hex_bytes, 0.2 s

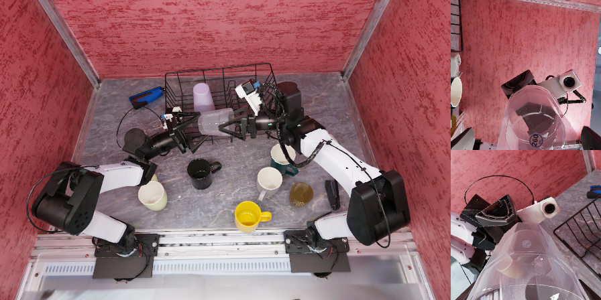R -9 609 444, -97 21 12, 21 52 83, 80. L -86 633 450, 92 -17 36, -20 -98 5, 93. Camera 889, -2 87 50, 100 2 0

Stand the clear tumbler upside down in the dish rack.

8008008008008008005517818058B07FA7E8809003
